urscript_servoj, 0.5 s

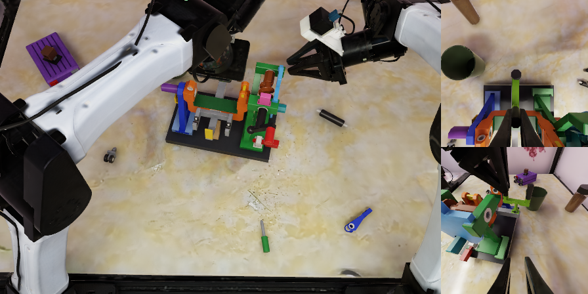R joints 3 128 101 -57 -64 -82, 435 -126 124, 0 89 -45, 100 0 0, 21. L joints -39 120 113 -59 -11 -24, 409 19 158, 44 -10 -89, -21 -98 0, 12. Camera -2 12 712, 41 1 -91, 1 -100 -1
servoj([0.0530, 2.2313, 1.7706, -0.9981, -1.1147, -1.4397]) # right
rq_move(198) # right
servoj([-0.6752, 2.0879, 1.9687, -1.0287, -0.1879, -0.4224]) # left
rq_move(223) # left

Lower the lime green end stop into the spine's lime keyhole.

servoj([0.0530, 2.2351, 1.7707, -0.9981, -1.1136, -1.4401]) # right
servoj([-0.6768, 2.0816, 1.9323, -1.0032, -0.1886, -0.4249]) # left
rq_move(255) # left
